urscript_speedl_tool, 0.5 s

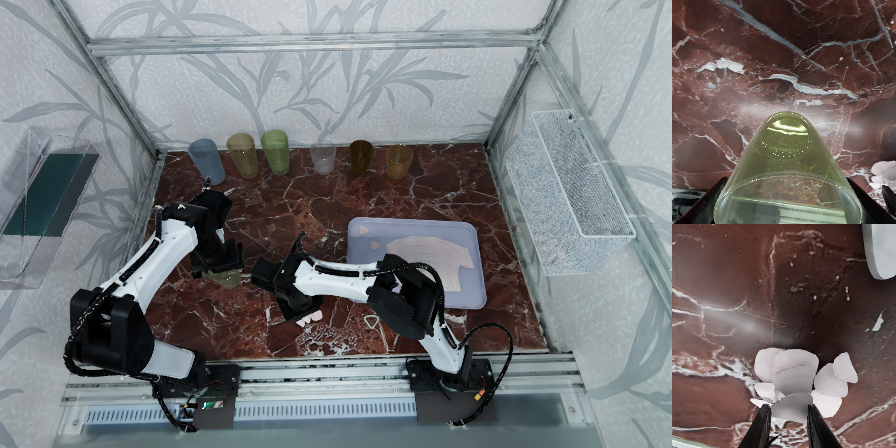R -92 929 290, 1 100 0, 89 0 46, 25. L -286 841 366, 0 100 -1, 97 0 24, 72. Camera 963, -1 86 51, 100 1 0

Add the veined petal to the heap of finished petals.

speedl(in_tool([0.002, 0.000, -0.001, 0.00, 0.00, 0.00]), a=5) # right
rq_move(215) # right
speedl(in_tool([0.000, 0.000, 0.000, 0.00, 0.00, 0.00]), a=5) # left
rq_move(116) # left
